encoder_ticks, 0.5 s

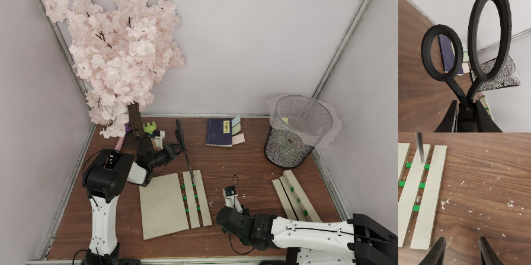R joints 67 69 29 -18 34 42, 188 -99 72, 68 18 -71, 26 -96 1, 39. L joints -15 121 51 62 37 -60, 462 86 99, 62 -77 -12, -25 -35 90, 22. Camera -148 24 888, 66 -1 -75, 0 -100 2
2806,2838,2381,1838,2436,2526,39,1883,3424,2624,2750,2470,1365,22

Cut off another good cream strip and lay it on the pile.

2916,3012,2478,1882,2559,2671,39,1883,3424,2624,2750,2470,1365,0
